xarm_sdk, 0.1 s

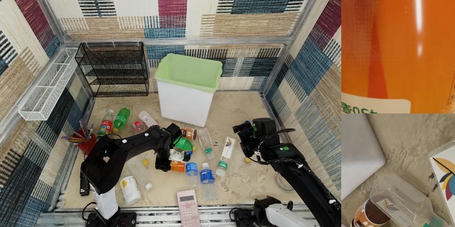R 287 -243 194, 69 14 -71, -60 -43 -68, 87. L 236 79 48, -4 -7 -100, -99 12 3, 67. Camera -119 49 868, 63 0 -78, -2 -100 -2
right.set_servo_cartesian([287.1, -243.1, 193.5, -136.3, -12.2, -65.8])
right.set_gripper_position(792)
left.set_servo_cartesian([235.6, 79.3, 48.0, 178.1, -4.3, -96.8])
left.set_gripper_position(614)

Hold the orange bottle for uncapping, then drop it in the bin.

right.set_servo_cartesian([287.4, -243.1, 193.8, -136.3, -12.2, -65.8])
right.set_gripper_position(800)
left.set_servo_cartesian([242.8, 73.5, 24.4, 179.2, -4.3, -95.9])
left.set_gripper_position(508)
